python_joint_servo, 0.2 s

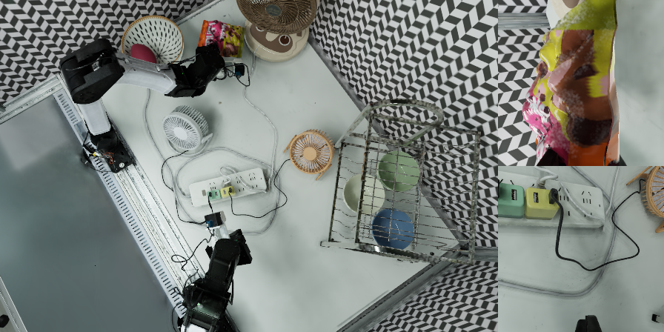R joints 37 44 39 -44 1 -39, 193 -163 162, 52 37 -77, 85 -34 41, 0. L joints -8 105 49 16 -45 60, 436 362 90, 63 61 -47, -34 -33 -88, 30. Camera 214 -183 1089, 11 17 -98, 84 -54 0
right.servo_j([0.638, 0.772, 0.689, -0.776, 0.016, -0.677])
right.gripper.move(0.000)
left.servo_j([-0.144, 1.835, 0.858, 0.277, -0.785, 1.043])
left.gripper.move(0.030)

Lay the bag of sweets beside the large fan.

left.servo_j([-0.013, 1.935, 0.875, 0.356, -0.782, 1.060])
left.gripper.move(0.026)
